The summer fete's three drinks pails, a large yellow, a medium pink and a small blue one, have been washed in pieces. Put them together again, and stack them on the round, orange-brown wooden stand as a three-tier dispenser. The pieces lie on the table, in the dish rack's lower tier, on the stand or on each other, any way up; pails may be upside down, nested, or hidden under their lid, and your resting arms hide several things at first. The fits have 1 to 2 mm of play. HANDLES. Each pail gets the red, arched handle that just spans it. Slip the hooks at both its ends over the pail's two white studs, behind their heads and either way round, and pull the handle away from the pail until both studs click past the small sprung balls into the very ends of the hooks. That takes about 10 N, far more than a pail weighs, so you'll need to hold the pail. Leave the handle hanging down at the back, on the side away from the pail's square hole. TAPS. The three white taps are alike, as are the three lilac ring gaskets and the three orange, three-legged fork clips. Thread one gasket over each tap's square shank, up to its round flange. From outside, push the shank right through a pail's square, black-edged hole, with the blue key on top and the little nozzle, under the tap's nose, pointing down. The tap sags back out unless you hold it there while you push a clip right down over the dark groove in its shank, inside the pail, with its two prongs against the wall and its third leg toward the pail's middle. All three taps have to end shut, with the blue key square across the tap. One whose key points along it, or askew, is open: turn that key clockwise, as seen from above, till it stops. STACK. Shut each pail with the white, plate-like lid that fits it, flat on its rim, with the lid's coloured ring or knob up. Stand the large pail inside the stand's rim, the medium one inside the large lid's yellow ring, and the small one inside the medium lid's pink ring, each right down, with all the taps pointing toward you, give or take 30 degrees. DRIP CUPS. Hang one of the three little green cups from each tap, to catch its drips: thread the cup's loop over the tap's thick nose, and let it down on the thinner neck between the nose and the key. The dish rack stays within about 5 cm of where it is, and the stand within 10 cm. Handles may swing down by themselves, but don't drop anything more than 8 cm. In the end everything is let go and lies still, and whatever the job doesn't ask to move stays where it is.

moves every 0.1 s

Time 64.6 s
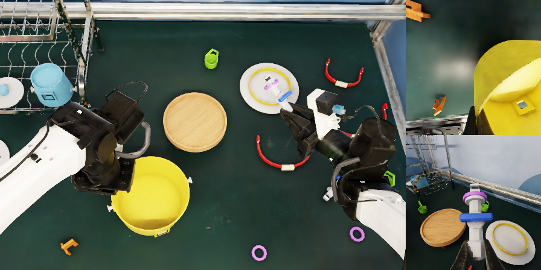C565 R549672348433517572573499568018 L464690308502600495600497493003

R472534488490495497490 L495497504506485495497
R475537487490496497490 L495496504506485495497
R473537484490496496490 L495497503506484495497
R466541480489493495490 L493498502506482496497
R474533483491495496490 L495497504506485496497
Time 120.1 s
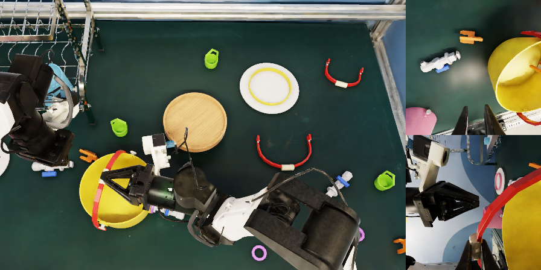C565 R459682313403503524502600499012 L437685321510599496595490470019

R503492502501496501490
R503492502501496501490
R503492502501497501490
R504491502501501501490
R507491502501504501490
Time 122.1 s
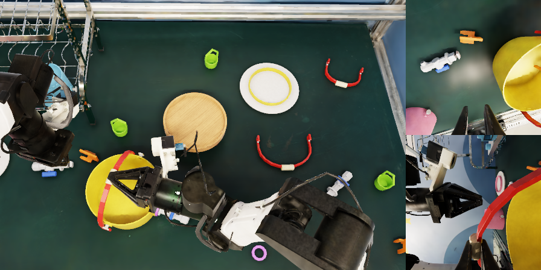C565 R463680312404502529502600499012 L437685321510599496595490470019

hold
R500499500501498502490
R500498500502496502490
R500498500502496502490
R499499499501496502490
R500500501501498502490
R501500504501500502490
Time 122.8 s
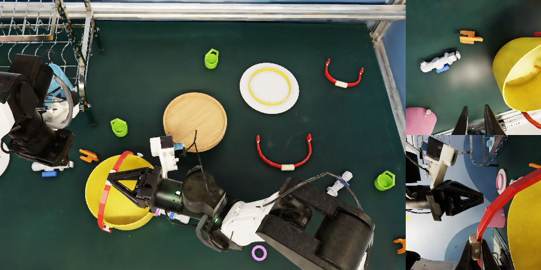C565 R463680311404502527501600499012 L437685321510599496595490470019

R501500504
R501500504
R503500503501503502490
R506500503501506502490
R508500502501507502490
R509499501501508501490
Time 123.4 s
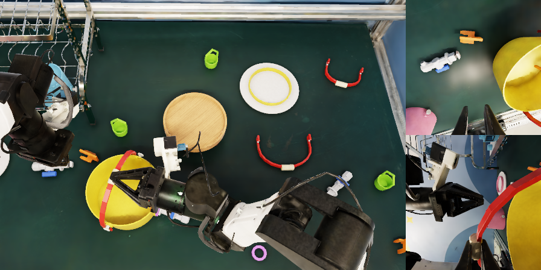C565 R465680312404501530500600500012 L437685321510599496595490470019

R507499499500506501490
R506498497500506501490
R505496498500504501490
R503496498500503501490
R502496499
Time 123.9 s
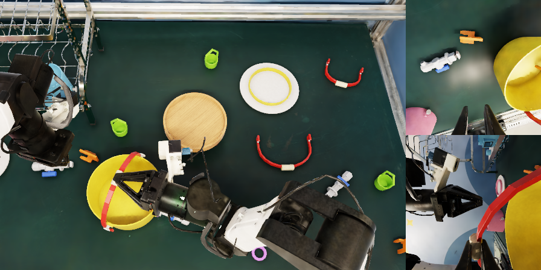C565 R466680311406501534501600500012 L437685321510599496595490470019

R502497499
R502497499
R502497499
R501497499
R501498499
hold
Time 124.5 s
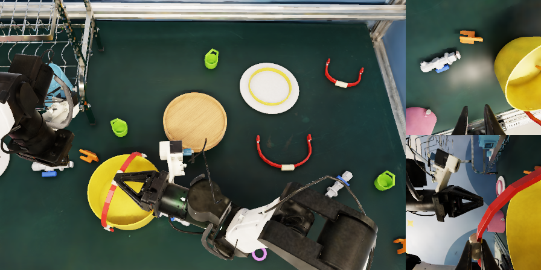C565 R467680311406500535500600500012 L437685321510599496595490470019

hold
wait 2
R500496499 L509502497500501500500
R500494499 L518504495500502500500
R500492500 L527507492500503499500
R500494500 L530509489500503499500
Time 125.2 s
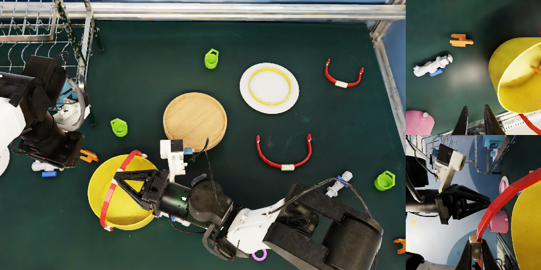C565 R467677311406499535499600500012 L443686320509600497593490465019

L528510488499502499500
L527508489499501499500
L517505492
L508504494
L502510495
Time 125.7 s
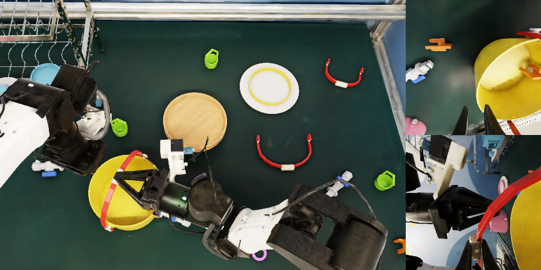C565 R467677311406500535500600500012 L451688318509600496592490461019

L501516495
L502520494
L503520495
L502514497
L502513497
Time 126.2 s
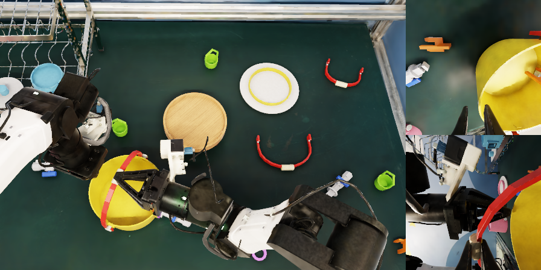C565 R467677311406500535500600500012 L451693317509600496592490463019

L503513497
L502515495
R500498501 L502515495
R499498501 L502515495
R499498501 L503514495
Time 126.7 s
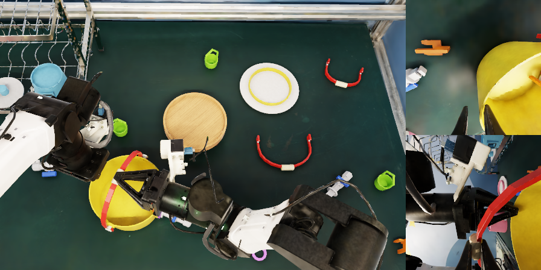C565 R467677311406500535500600499012 L451696318509600497592490463019

R499498501 L503512495
R500498501 L502509495
R500498501 L501507495
R500498500 L501506494
R500498500 L500506493
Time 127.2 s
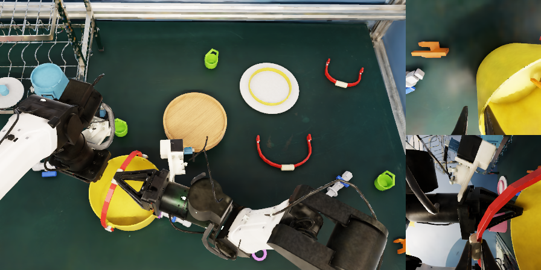C565 R467677311406501535500600499012 L452698318509600497592490463019

R500498500 L500505494498500500480
L501503496499500499480
L501501499500500500495
R500498500
R500498500 L498501500
R500498500 L498501500
R500498500
R500498500
R500498500
R500498500
R500498500
R500498500
hold
R500498500
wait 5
R500494500501500502490 L498502499
R500489500502500503490 L496503499499500502497
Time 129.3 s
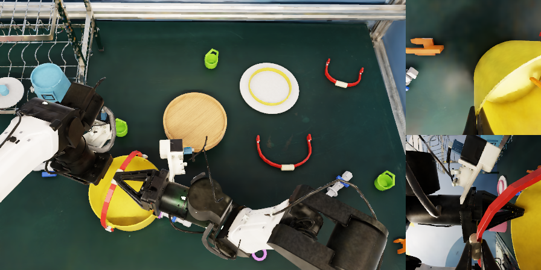C565 R467677311406501535501600499012 L452699316510599496593489464003

R500484500502500505490 L496504499499500503497
R501479500503500506490 L495505498499500504497
R501474500504501507490 L493506498499500505497
R502469500504501509490 L492507498499500505497
R502464500505501510490 L491507498499500505497
R503459500506501512490 L492507498498500505497
R503454500507501513490 L492507498498500505497
R503449501507501515490 L492507498498500505497
R503449501507501515490 L492507498498500505497
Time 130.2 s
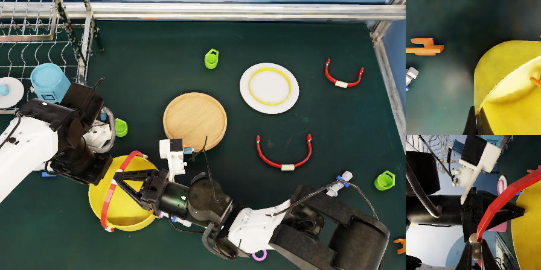C565 R467677311406501535501600499012 L452699316510599496593489464003

R503450500508501515490 L493507498498500505497
R503452499508501514490 L493507498498500505497
R502458500507501513490 L493507497498501505497
R503458501507501513490 L493507498498501505497
R502458501507501513490 L493507498498501505497
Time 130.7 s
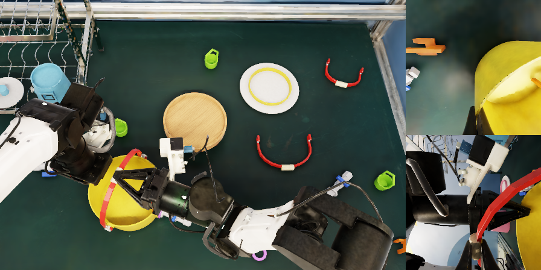C565 R467675311406499535499600500012 L452699317510599496593490464003

R502459500507501513490 L493507498498500505497
R502459500507501513490 L493507498498500504497
R502461501507501512490 L493507498498500504497
R502462501507501512490 L493507498498500504497
R502463501507501512490 L494507498498501504497
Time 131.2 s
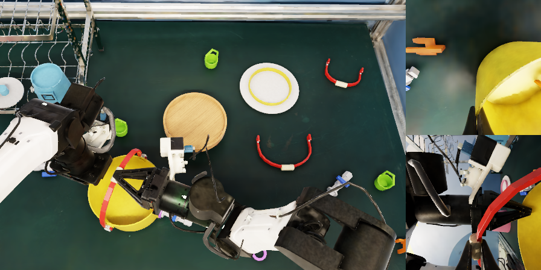C565 R467674311406499535499600499012 L452699317510599496593490464003

R502464501507501512490 L494507498498501505497
R502470501506501510490 L494507498498501505497
R501476501505501508490 L493507498498500505497
R501482500504501507490 L494505499499500503497
R501488501503501505490 L496503499499500502497
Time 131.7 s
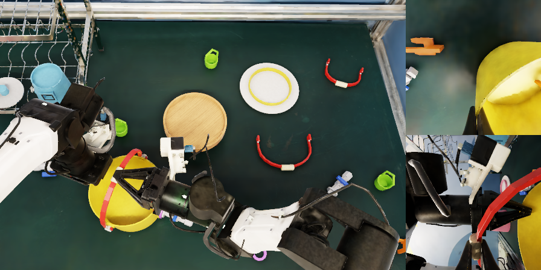C565 R467674311406500535500600499012 L452699316510599496593489464003

R501492501502501504490 L498502500
R501496501502501503490 L500501500499501501497
R501499501501500502490 L500500500499501500497
hold
R501502500
R500505499500500500490
R500508500
R500510500499500499490
R500510500
R500510500
R500510500
R500510500
R500509500
R501509500
R500509500
R500508500
R500508500
R501508500
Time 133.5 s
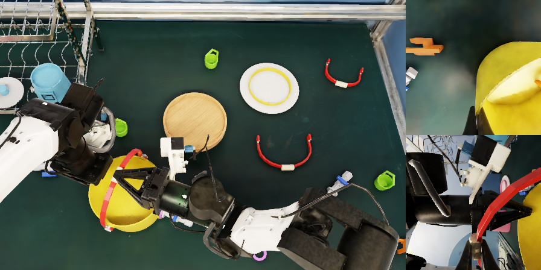C565 R467674311406500535499600499012 L452699316511599496593489464003

R500507500
R500507499
R500507499
R501507499
R501507499
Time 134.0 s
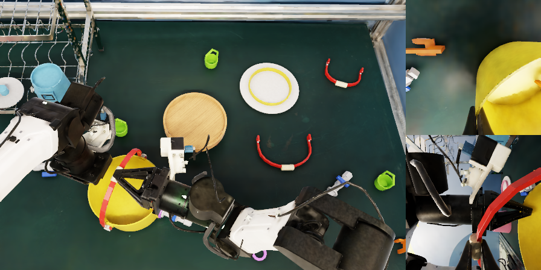C565 R467674311407499535498600499012 L452699317510599496593489464003

R501507499
R500506498
R500506498
R500506499
R501506499
R501506499
R500506498
R501504498501500500490 L500499500503500503497
R502502498502500503490 L500498499504500506497
R503502498503500504490 L500498499504500505497
R503503498504500505490 L499499498503500504497
R502501498503500503490 L499499498502499502523
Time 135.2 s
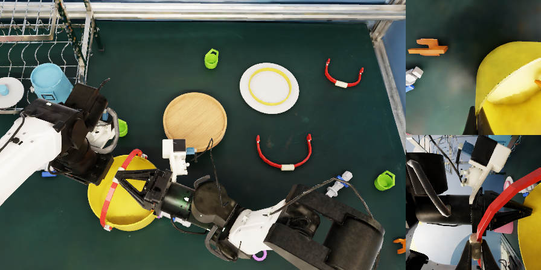C565 R468675311407493536493600501012 L452699317506600498593494463006

L499499497501499501523
R501502499 L500499497501499501516
R499512500498500496490 L499498498
R499519500497500493490 L500497498
R498519500497500493490 L500497499
